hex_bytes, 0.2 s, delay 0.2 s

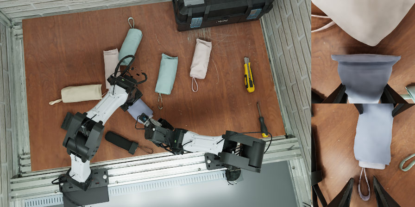R -5 1172 104, -40 86 33, 63 0 77, 45. L -107 1174 224, 0 100 -1, 72 1 69, 54. Camera 1193, 1 98 18, 100 -1 0

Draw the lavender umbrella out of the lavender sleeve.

7FB7FF7FF80B7FC7FCF04800800800800800800889
